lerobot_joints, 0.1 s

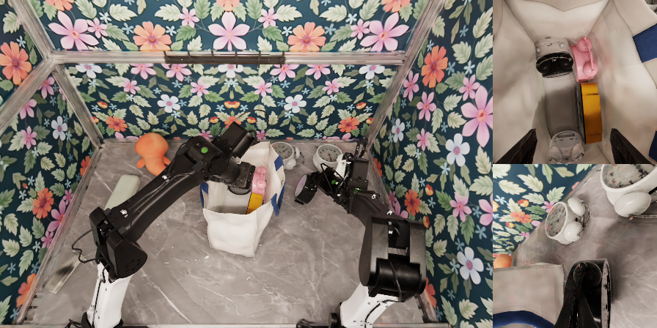R joints -9 97 57 0 -28 35, 453 -295 127, 72 37 -58, -19 -71 -68, 4. L joints -46 121 131 -71 -8 -26, 373 -33 240, 45 -22 -87, -31 -95 8, 69. Camera -124 -57 900, 64 0 -77, 0 -100 0
{"right_j1.pos": -8.8, "right_j2.pos": 97.2, "right_j3.pos": 57.1, "right_j4.pos": 0.1, "right_j5.pos": -28.5, "right_j6.pos": 35.0, "right_grip.pos": 5, "left_j1.pos": -45.5, "left_j2.pos": 121.0, "left_j3.pos": 130.8, "left_j4.pos": -70.8, "left_j5.pos": -7.7, "left_j6.pos": -26.1, "left_grip.pos": 75}

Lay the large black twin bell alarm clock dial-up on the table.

{"right_j1.pos": -13.3, "right_j2.pos": 99.7, "right_j3.pos": 56.2, "right_j4.pos": 1.9, "right_j5.pos": -30.3, "right_j6.pos": 31.7, "right_grip.pos": 1, "left_j1.pos": -46.5, "left_j2.pos": 126.0, "left_j3.pos": 130.0, "left_j4.pos": -70.4, "left_j5.pos": -1.8, "left_j6.pos": -27.8, "left_grip.pos": 73}
